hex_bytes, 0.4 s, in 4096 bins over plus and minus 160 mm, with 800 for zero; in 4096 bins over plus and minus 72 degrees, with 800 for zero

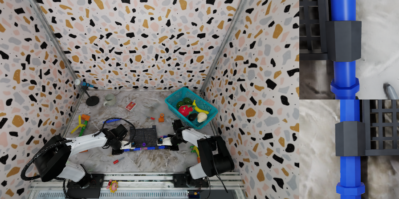R 121 873 310, -48 88 -5, -8 1 100, 16. L -173 866 285, 19 98 1, 8 0 -100, 15. Camera 889, 1 76 64, 100 -1 0

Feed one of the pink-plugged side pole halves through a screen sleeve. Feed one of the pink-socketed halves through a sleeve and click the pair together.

7FA7FD7FE800800800FFF7F88007FD800800800FFF
